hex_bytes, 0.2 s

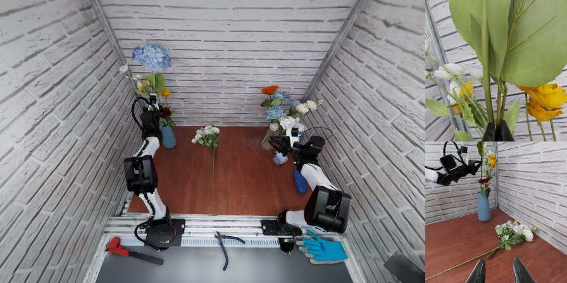R 312 584 481, -88 0 47, 47 2 88, 22. L -322 492 699, -12 -31 94, 95 25 20, 4. Camera 894, 1 78 63, 100 -1 0

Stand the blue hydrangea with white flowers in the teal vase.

800800800800800800C227718498177E67C782EFFF
